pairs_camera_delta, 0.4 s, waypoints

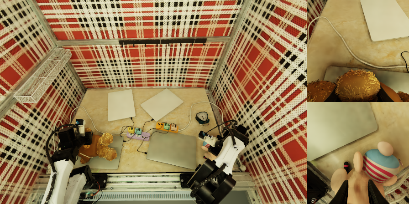R 332 265 757, -11 43 90, 59 -70 40, 33. L -399 193 804, -3 -17 98, 100 -4 2, 42. Camera 870, -2 -64 -77

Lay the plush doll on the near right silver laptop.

R: rotation rx=+0.0 ry=+0.1 rz=+0.1 grip=+1 | L: position x=+2 y=+8 z=+7 rotation rx=+0.0 ry=+0.7 rz=+0.0 grip=-42
